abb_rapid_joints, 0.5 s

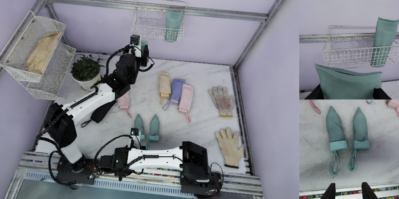R joints 92 109 87 -80 36 94, 86 10 136, 57 -15 -80, -3 -99 17, 35. L joints -37 100 86 15 -30 2, 478 47 395, 99 -12 1, -12 -99 -2, 54. Camera -124 -39 991, 48 3 -87, 10 -99 3
T_ROB_R: MoveAbsJ [91.5,108.6,86.8,-80.0,35.6,94.0], vmax, fine, tool0;
T_ROB_R: g_MoveTo 34.6;
T_ROB_L: MoveAbsJ [-37.0,99.6,86.1,15.1,-30.3,1.7], vmax, fine, tool0;
T_ROB_L: g_MoveTo 54.2;

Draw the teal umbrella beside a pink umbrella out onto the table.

T_ROB_R: MoveAbsJ [91.5,108.6,86.8,-80.0,35.8,94.0], vmax, fine, tool0;
T_ROB_R: g_MoveTo 35.1;
T_ROB_L: MoveAbsJ [-36.9,98.5,85.1,16.8,-29.0,2.1], vmax, fine, tool0;
T_ROB_L: g_MoveTo 42.5;
